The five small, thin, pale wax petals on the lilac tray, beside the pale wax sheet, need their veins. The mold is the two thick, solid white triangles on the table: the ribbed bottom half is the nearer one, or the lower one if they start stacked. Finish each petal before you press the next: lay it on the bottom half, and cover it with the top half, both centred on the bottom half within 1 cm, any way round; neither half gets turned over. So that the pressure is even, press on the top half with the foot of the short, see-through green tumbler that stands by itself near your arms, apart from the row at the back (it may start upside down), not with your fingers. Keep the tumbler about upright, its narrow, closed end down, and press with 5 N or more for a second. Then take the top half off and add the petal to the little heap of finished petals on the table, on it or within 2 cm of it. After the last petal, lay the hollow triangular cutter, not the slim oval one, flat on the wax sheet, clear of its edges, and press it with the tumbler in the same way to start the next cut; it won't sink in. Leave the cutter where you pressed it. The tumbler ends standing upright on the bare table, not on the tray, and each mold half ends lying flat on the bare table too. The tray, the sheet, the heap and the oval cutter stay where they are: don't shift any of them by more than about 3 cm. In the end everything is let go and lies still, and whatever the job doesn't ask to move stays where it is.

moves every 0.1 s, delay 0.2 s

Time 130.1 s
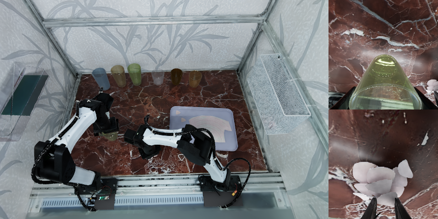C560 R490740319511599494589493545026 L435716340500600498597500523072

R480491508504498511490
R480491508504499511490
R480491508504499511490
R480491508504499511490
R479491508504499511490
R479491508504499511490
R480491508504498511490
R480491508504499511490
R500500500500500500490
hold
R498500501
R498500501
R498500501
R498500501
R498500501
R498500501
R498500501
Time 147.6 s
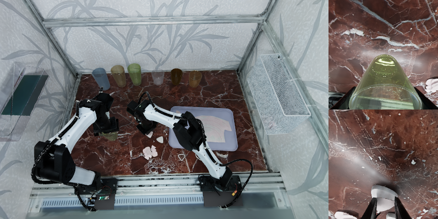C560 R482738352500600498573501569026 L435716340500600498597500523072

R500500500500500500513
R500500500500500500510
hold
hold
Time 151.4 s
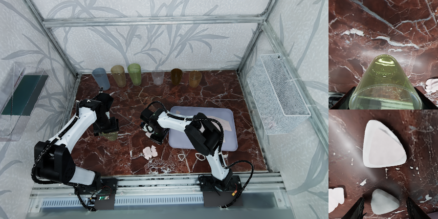C560 R498742343500600498547502588058 L435716340500600498597500523072

R500500500500500500465
R500500500500500500465
R500500500500500500481
R500500500500500500488
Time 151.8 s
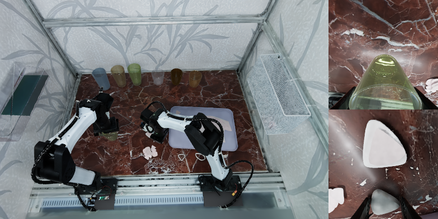C560 R498742343500600498546502589037 L435716340500600498597500523072

R500500500500500500488
R500500500500500500488
R500488500
R500476500
R494469503
R486463508
R474470515
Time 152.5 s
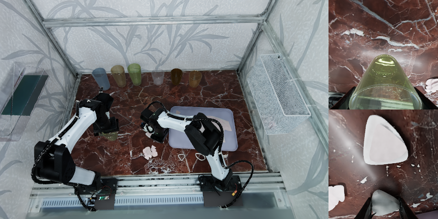C560 R499740343502600496546502589037 L435716340500600498597500523072

R470483516500500499490
R473496513498501496490
R484501505497501495490
R488501501498501496490
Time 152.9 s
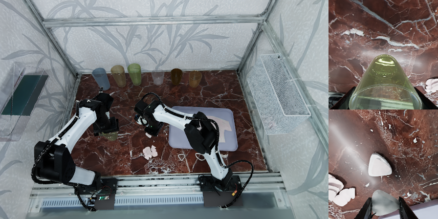C560 R488734351499600499546502589037 L435716340500600498597500523072

R489498501
R487499503
R491502501
R496504498
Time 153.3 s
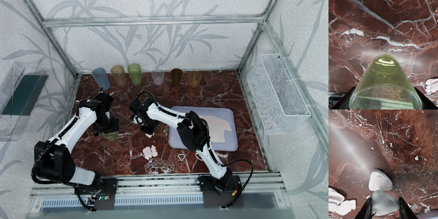C560 R484735352500600498546502589037 L435716340500600498597500523072

R498505498
R498506498
R498506498
R498508498
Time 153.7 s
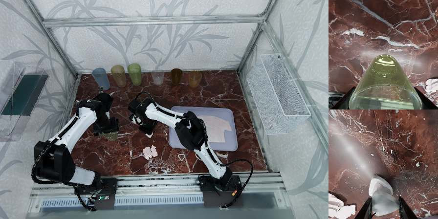C560 R484736352501600497546502589037 L435716340500600498597500523072

R498510498
R498508498
R498506498
R497503498
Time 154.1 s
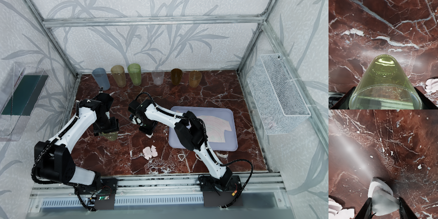C560 R484739352501600497546502589037 L435716340500600498597500523072

R497501499
R498501498
R498501498
R498501498
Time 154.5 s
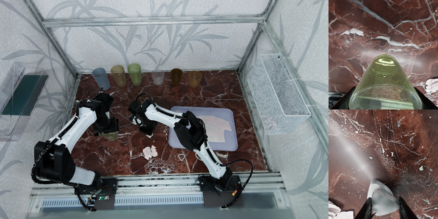C560 R484739352501600497546502589037 L435716340500600498597500523072

R499501499
hold
hold
hold
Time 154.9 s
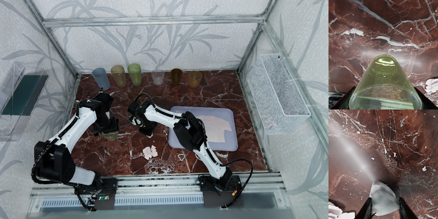C560 R483739352501600497547502588037 L435716340500600498597500523072

hold
R500501500500500500523
R500503501500500500523
R500503500500500500517
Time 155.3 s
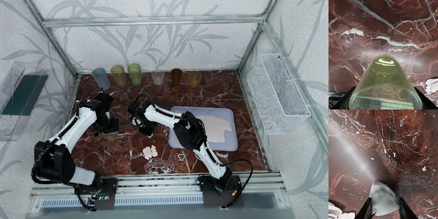C560 R483739352501600498547502588041 L435716340500600498597500523072

R500503500
R501502500
R501502499
R501494499
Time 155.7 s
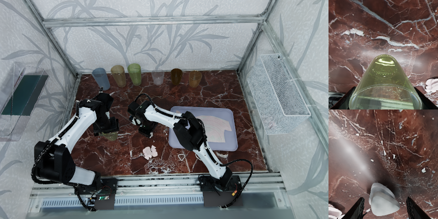C560 R483740352501600498547501588058 L435716340500600498597500523072

R501486499
R501478499
R500470500
R507471499
R515474497
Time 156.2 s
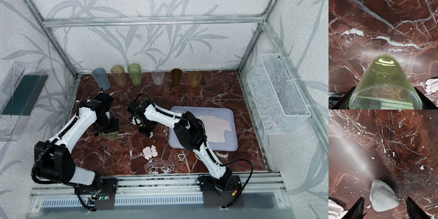C560 R483736352501600498547501588058 L435716340500600498597500523072

R535474494
R550467492
R560468496502499503500
R557472502504498505500
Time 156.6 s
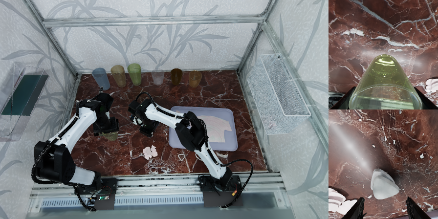C560 R494733348506600494548503588058 L435716340500600498597500523072

R554482502504497505500 L507500502
R552490500504496505500 L514500503
R553493499504496504500 L533500506
R553491500504496504500 L549500510
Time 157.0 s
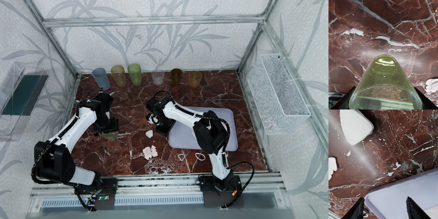C560 R512730348505600494550503587058 L436716340500600498597500523072

R552489501505495505500 L559500512
R552490501505495504500 L561501512500497501490
R543493500504494503500 L560501512500495501490
R531495501504494503500 L559501511500494501490
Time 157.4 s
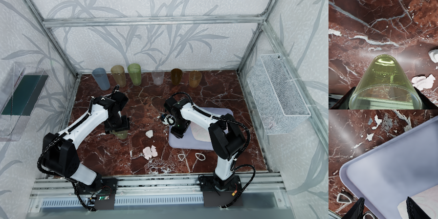C560 R531730347503600494551503586058 L454715343500600498598500518072

R515495502504494503500 L558502509499494501490
R506494501503495502500 L556502507499494501490
R500493502503496502500 L544504504498495502490
R500492502503497502500 L531505502498496502490
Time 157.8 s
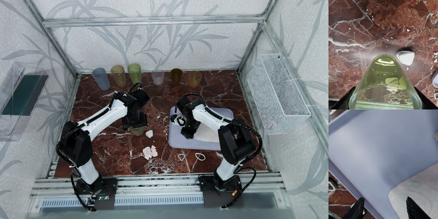C560 R539731346503600495549503587058 L475715348502600500598498519072

R500492502503497502500 L514515498497496503490
R500492501502497502500 L503524497497497503490
R500493501502498502500 L499527497498497502490
R501496500 L499527498498498502490
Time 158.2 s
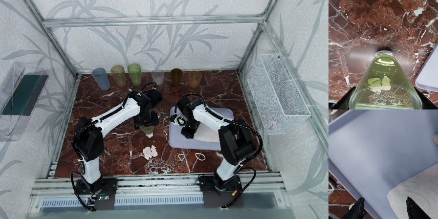C560 R538730347502600497547502588058 L483717349502600500598499521072

L501524499
L503521501
R500501498 L502518500
L501514499
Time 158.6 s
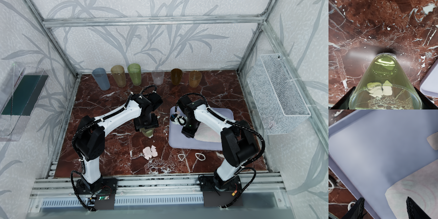C560 R539729347501600498546501589058 L483723348501600499598499522072

L500511499
L500510498
L500510498
L500510498
